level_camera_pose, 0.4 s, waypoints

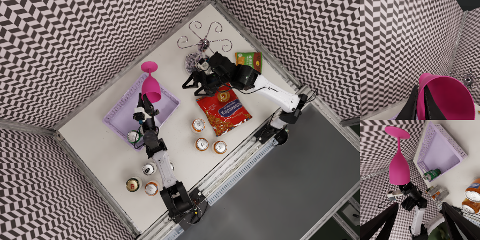R 48 1052 273, -81 55 -21, 58 80 -14, 83. L -155 1055 249, -18 -27 94, 97 -17 14, 11. Camera 1382, 0 99 14, 100 0 0
R512763318419555479558580486083 L461764312482473594597483514011

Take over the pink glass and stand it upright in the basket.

R527767316424560473561579502082 L454768308474496597595481525006
